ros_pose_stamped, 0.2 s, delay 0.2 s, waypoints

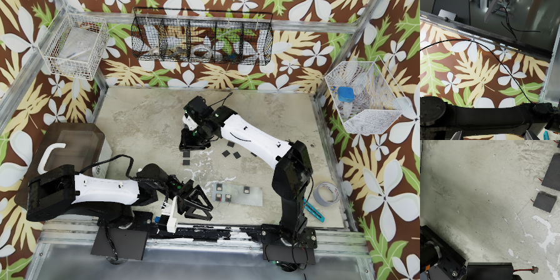R 241 103 187, -2 53 -85, 34 -79 -51, 28. L -4 -6 271, -47 -87 15, -31 0 -95, 43. Camera -169 -16 926, 52 3 -85, 9 -100 2
right_pose: {position: {x: 0.2412, y: 0.1031, z: 0.1870}, orientation: {x: -0.946, y: -0.167, z: -0.036, w: 0.275}}
right_gripper: {position: 0.0280}
left_pose: {position: {x: -0.0037, y: -0.0063, z: 0.2708}, orientation: {x: -0.072, y: -0.647, z: 0.703, w: 0.288}}
left_gripper: {position: 0.0426}

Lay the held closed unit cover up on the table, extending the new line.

right_pose: {position: {x: 0.2330, y: 0.1145, z: 0.0354}, orientation: {x: -0.998, y: -0.058, z: -0.002, w: 0.009}}
right_gripper: {position: 0.0149}
left_pose: {position: {x: -0.0004, y: -0.0077, z: 0.2735}, orientation: {x: -0.066, y: -0.642, z: 0.710, w: 0.282}}
left_gripper: {position: 0.0433}
